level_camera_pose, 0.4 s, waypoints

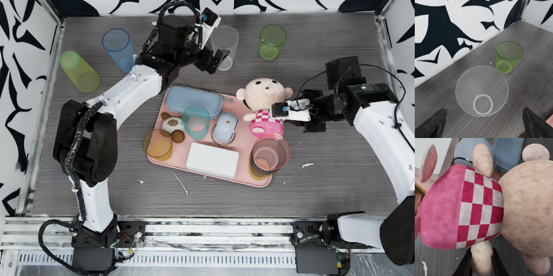R 189 724 294, -51 84 20, -5 -26 96, 18. L -6 710 513, 62 50 60, 70 0 -72, 89. Camera 873, -3 95 31, 100 3 0
R547681324449584520495474596018 L499678378562550560570500428089

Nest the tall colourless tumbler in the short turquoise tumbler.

R547692325446581522496471596012 L502685383562550561570501428090
